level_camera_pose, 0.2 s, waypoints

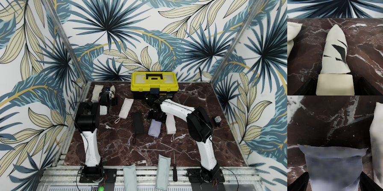R 103 853 451, 2 99 11, 97 1 -25, 81. L -256 868 657, -2 55 84, 100 0 2, 77. Camera 881, 1 78 62, 100 -1 0
R526713363502599511597501475081 L436717414498555584600500502077

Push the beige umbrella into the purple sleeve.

R526716362503600509597499475080 L436716415498554584600500502078
